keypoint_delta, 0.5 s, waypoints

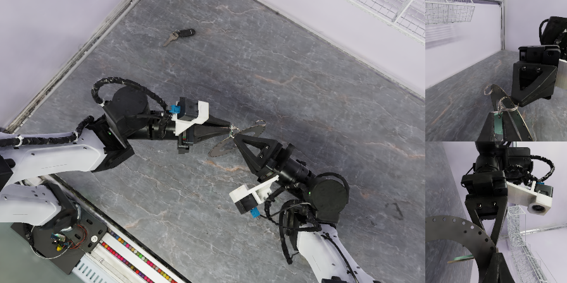R 55 594 170, -82 -11 56, 17 -98 5, 2. L 21 600 199, 99 11 0, 0 4 -100, 8. Camera 769, 0 96 27, 100 0 0

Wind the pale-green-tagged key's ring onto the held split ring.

R500496499501495502500504502 L500496499500500508500501492
